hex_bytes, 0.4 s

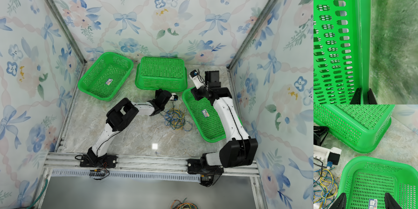R 235 767 496, -17 78 60, 85 -19 49, 50. L 40 947 600, 4 43 90, -5 90 -43, 10. Camera 998, 1 89 46, 100 -2 0

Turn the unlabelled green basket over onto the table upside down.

8008008008008008007107FB88C840800800800FFF
